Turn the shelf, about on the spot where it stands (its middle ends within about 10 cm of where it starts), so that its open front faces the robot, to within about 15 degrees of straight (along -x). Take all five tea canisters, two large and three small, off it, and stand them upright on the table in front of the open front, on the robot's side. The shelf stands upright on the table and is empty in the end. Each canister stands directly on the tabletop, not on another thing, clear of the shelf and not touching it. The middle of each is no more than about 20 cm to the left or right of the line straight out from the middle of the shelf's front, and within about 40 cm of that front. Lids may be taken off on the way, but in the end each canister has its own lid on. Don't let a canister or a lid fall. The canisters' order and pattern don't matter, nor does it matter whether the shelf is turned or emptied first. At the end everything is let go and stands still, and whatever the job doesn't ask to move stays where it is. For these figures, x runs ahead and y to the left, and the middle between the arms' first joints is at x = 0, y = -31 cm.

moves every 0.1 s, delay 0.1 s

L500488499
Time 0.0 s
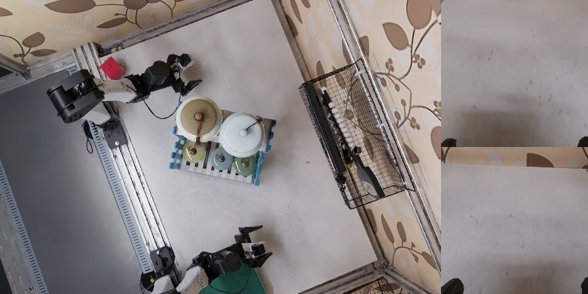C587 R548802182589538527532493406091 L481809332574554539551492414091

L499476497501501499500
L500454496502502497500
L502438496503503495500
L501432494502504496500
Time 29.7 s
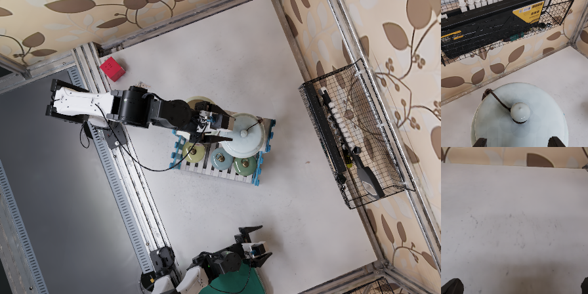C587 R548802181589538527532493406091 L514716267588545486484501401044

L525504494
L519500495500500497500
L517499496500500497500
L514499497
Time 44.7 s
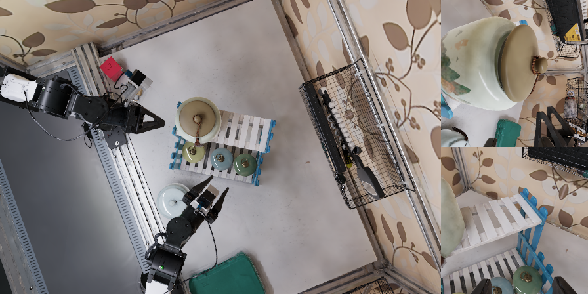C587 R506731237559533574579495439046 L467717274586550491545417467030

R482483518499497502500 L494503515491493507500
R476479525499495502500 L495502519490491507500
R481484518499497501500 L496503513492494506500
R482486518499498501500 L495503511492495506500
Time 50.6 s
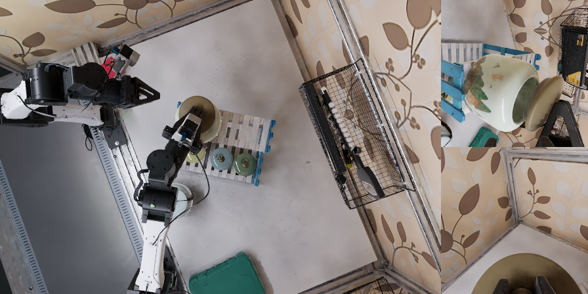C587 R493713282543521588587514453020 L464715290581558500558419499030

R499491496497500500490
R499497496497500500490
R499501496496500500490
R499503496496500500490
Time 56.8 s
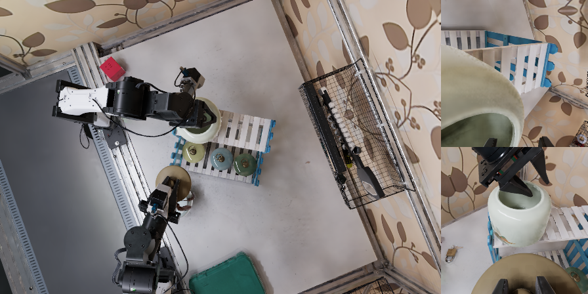C587 R476718239531537588595499467020 L500727276565576494575435491030

L507508499
L508508499
L507505499
L508505499
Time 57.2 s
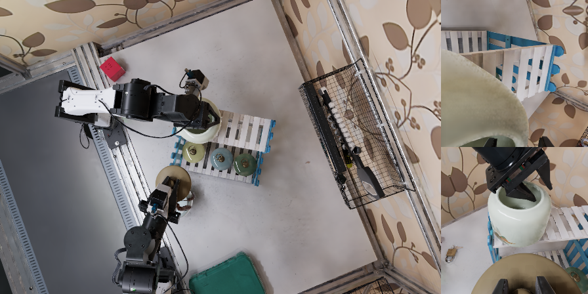C587 R476718239531537588595499467020 L502730276564577494576436491030

L506503499
L506503499
L506505499
L506507499
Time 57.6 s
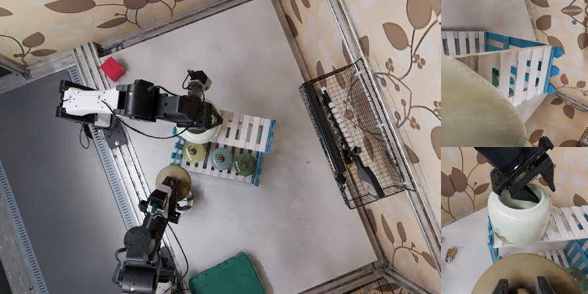C587 R476718239531537588595499467020 L504731276565576494576435491030

L505505500
L503502500
L502501500
hold
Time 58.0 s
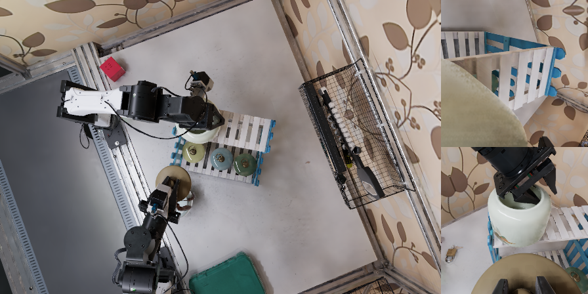C587 R476718239531537588595499467020 L505732276565576494576435491030

hold
hold
hold
L500501500500500500494
L500501500500500501494
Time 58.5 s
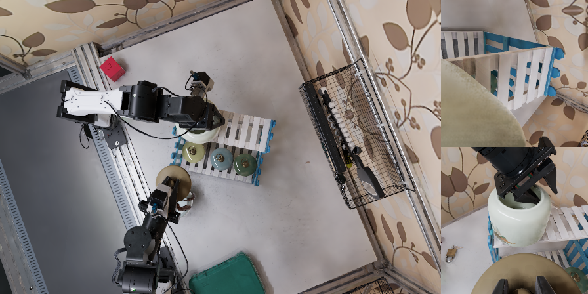C587 R476718239531537588595499467020 L505732276565576494575435491029

L500500500500500500488
L500499500500500500488
L499498500500500500489
L499498500500500500492
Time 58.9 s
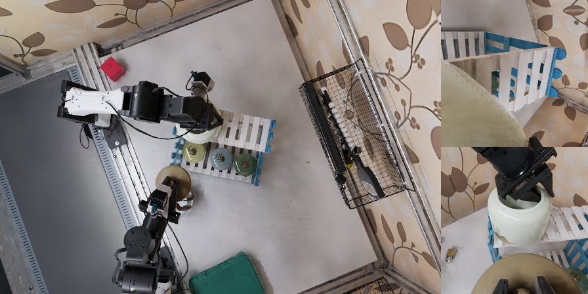C587 R476718239531537588595499467020 L505733276564576494576435491014

L499498500500500500492
L499498500500500500495
L499498500500500500504
L499496500
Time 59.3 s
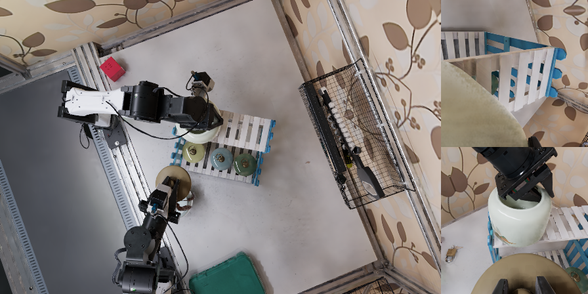C587 R476718239531537588595499467020 L505733276564576494576435491014

L499495500
L498492500
L497490500
L497488500
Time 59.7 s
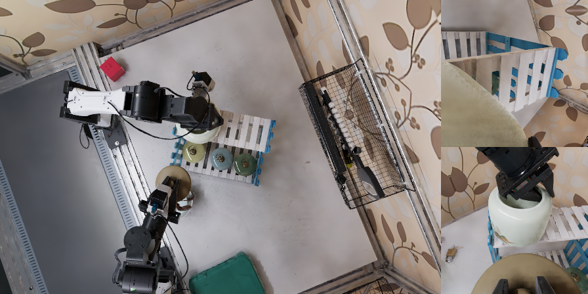C587 R476718239531537588595499467020 L505733276563578494577437491014

L498486500
L499484500499500496500
L500482500499501495500
L499481500499500495500
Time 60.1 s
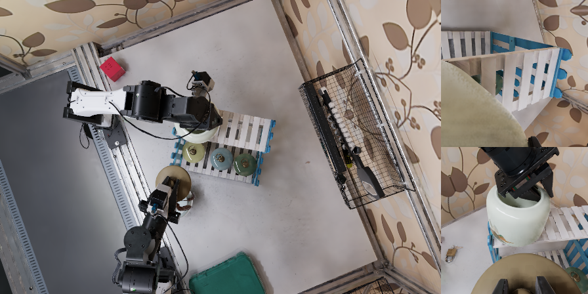C587 R476718239531537588595499467020 L505732276561579494579439491014

L499481499499501495500
L499483499499501495500
L500486499499501495500
L500488499499501495500
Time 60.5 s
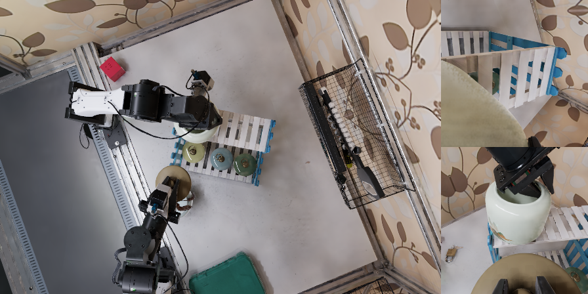C587 R476718239531537588595499467020 L505731276561579494578439491014

L500488498499501495500
L500488499499501495500
L500488499499501495500
L500488499499501495500
L500488499500501495500
L500489499500501495500
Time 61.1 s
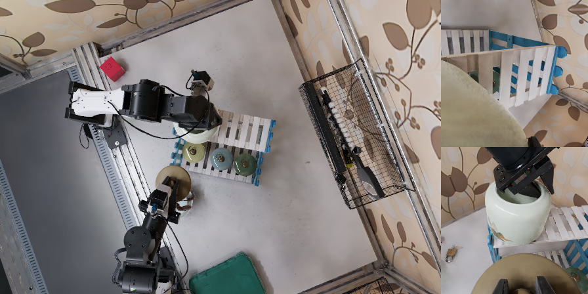C587 R476718239531537588595499467020 L504731276561579494579439491014

L501489499500500495500
L500489500500500495500
L500491500500500497500
L500495501
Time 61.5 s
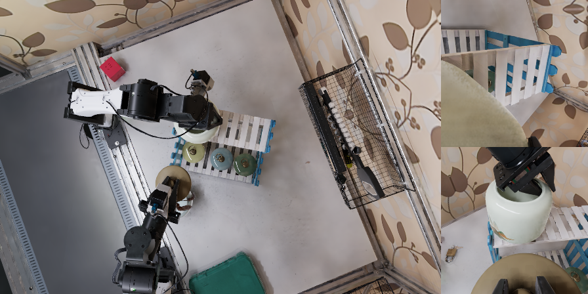C587 R476718239531537588595499467020 L505729276563577493577436491014

hold
L500504501
L500505500
L500505500
L500505500
L500505501
L500505501
L500505500
L500504500
L500504500
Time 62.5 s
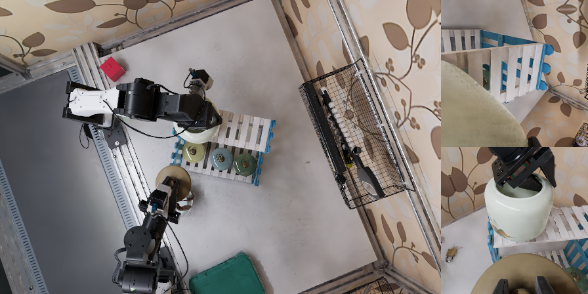C587 R476718239531537588595499467020 L505727276565576493575435491014

L500503501
L501503500
L501502501
L501502500
L501502500
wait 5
L500496501500500499500
L498491501500500498500
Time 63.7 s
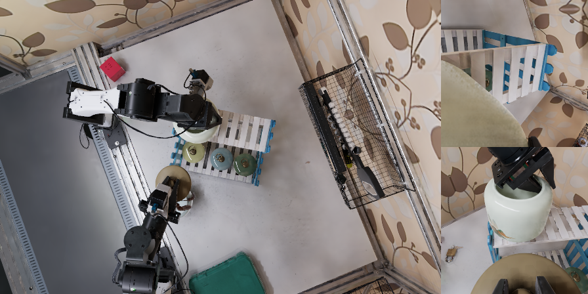C587 R476718239531537588595499467020 L504728276564576493576436491014

L490482502500500496500
L483474502499500494500
L469475505499500494500
L456477507500500495500
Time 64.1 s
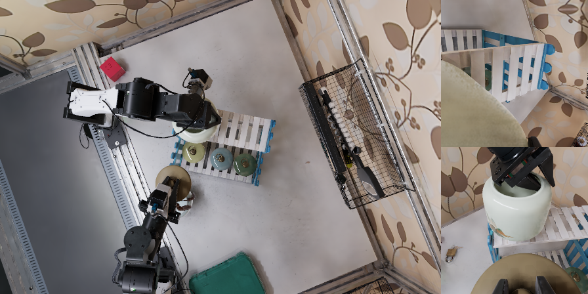C587 R476718239531537588595499467020 L503726276564576493576435491014

L454479507500500496500
L452478509499500495500
L454484510499500496500
L460492509
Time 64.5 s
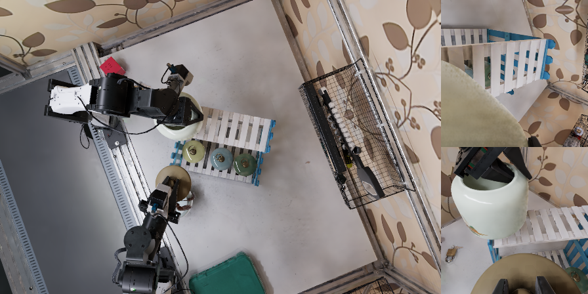C587 R476718239531537588595499467020 L491721278567574493574433491014

L458493507
L456494505
L458496505
L456499505
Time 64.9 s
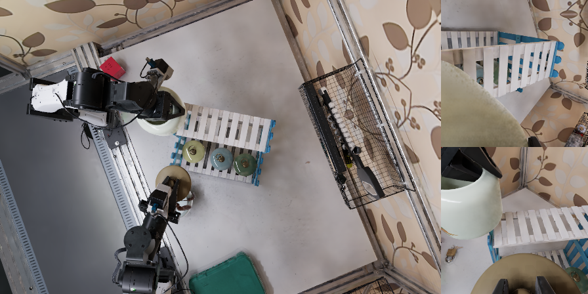C587 R476718239531537588595499467020 L477720281567574494574433491014

L456503505499501499500
L463505503
L470511501
L477517501
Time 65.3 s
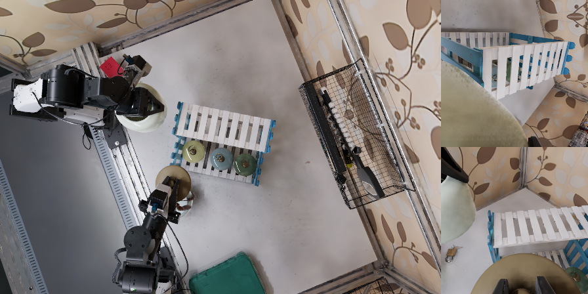C587 R476718239531537588595499467020 L464722284567574495574433492014

L485526501499502500500
L492525500
L501525499499502496500
L506526498498501495500
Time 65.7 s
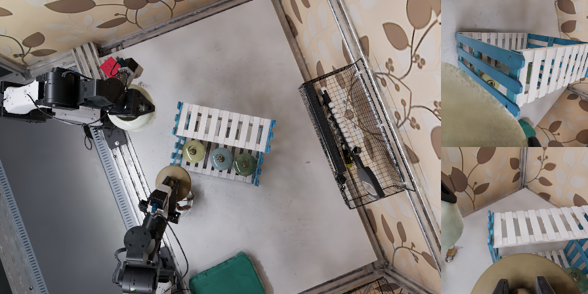C587 R476718239531537588595499467020 L458734285562578496578437491014

L508528499498501495500
L509529499498501494500
L510531499498501494500
L510531499499501494500
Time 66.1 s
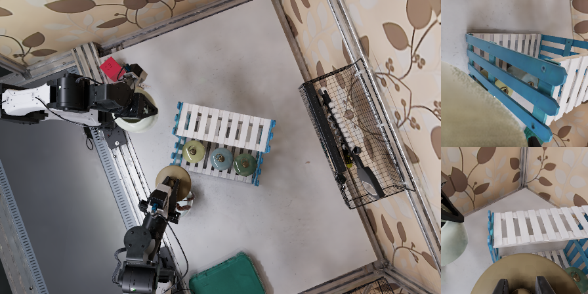C587 R476718239531537588595499467020 L458747285561579495579439492014

L510518499499501493500
L510517499499501493500
L511520499499501493500
L509519499498501494500
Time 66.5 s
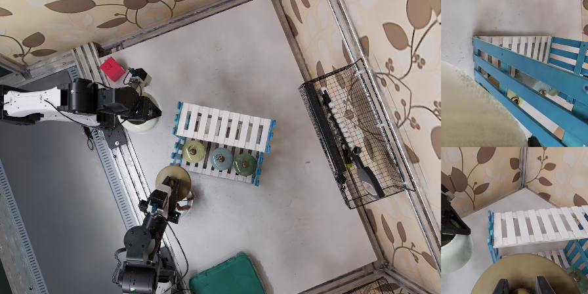C587 R476718239531537588595499467020 L459758285561579496579439491014

L508523499498501494500
L509524499498501493500
L509521498499501493500
L509523498499501494500
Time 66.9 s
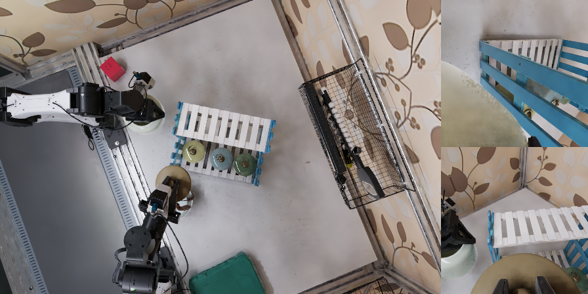C587 R476718239531537588595499467020 L459770286560580496579440492014

L511524499499501493500
L510523499498501493500
L510526499498501494500
L512525499499501493500
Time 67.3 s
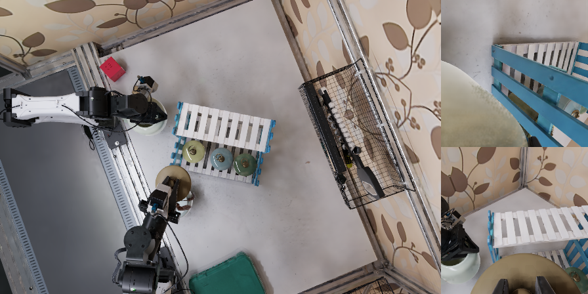C587 R476718239531537588595499467020 L459783286560580496580440492014

L512519498499502492500
L512517498499502493500
L513512498499502492500
L513510498498501492500
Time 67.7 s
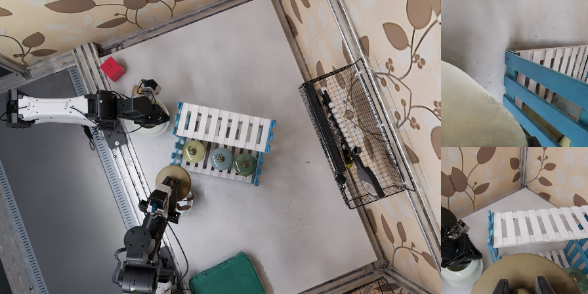C587 R476718239531537588595499467020 L459793286560580496580440492014

L512510498498501493500
L511506498498501494500
L512503498498501494500
L511501498499501494500
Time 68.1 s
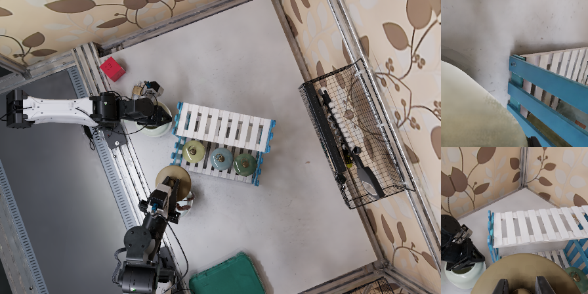C587 R476718239531537588595499467020 L461799286562578496578438492014

L509499498499501495500
L508500498499501495500
L508500497498501496500
L508502497498501496500
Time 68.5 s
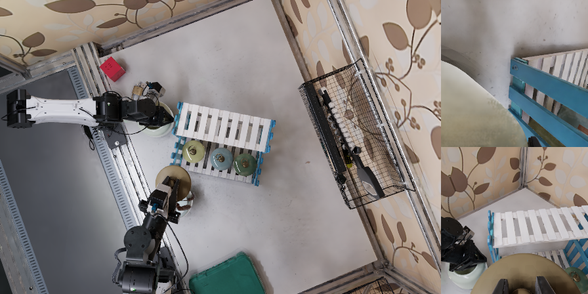C587 R476718239531537588595499467020 L462802286562578496578438492014

L507501497498501496500
L506500497498501496500
L503500497
L502500497
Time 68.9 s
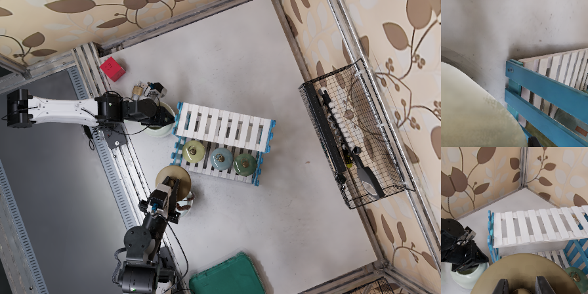C587 R476718239531537588595499467020 L463802286564576495576435491014

L501500497
L501501497
L501500497
L500500498
hold
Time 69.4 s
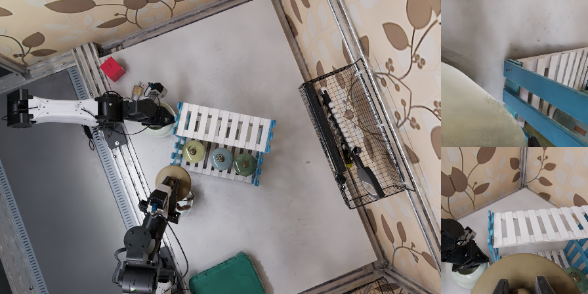C587 R476718239531537588595499467020 L464802286565576495575435491014

hold
hold
hold
hold
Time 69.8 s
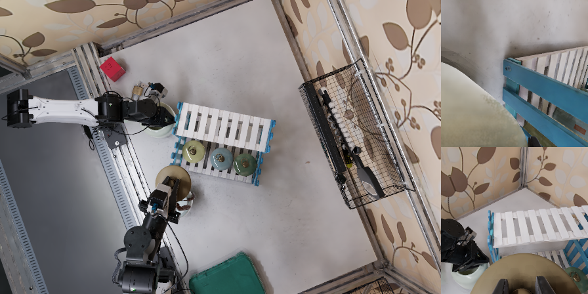C587 R476718239531537588595499467020 L464802286565576494575435492014

L500501500500500501517
L500501500500500501517
L500501500500500501511
hold
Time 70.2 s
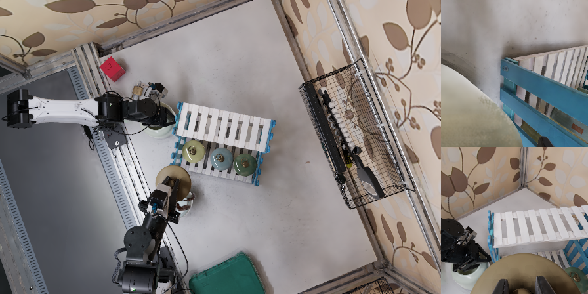C587 R476718239531537588595499467020 L464802286566575494574434492029

L498501500
L498501500
L492494501
L486487501
L479480502
L475475503
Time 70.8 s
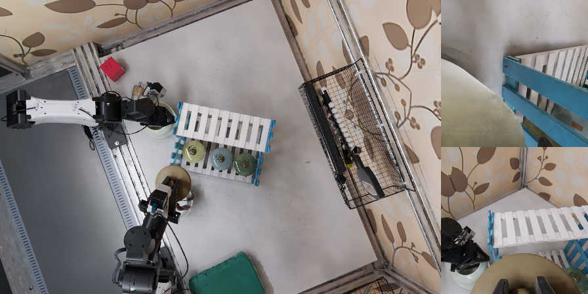C587 R476718239531537588595499467020 L462798286567574494574433492029

L471476506502500503500
L469475508503501505500
L472475514506502506500
L475474518508503506500
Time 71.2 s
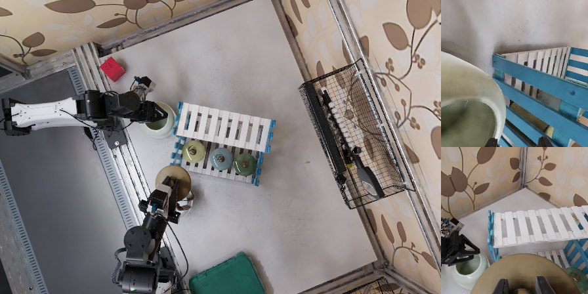C587 R476718239531537588595499467020 L456786290570572498571430494029

L481484513507504506500
R496506504 L485486511509507506500
R492511508 L488488511511509506500
R486522513 L492486515514510506500
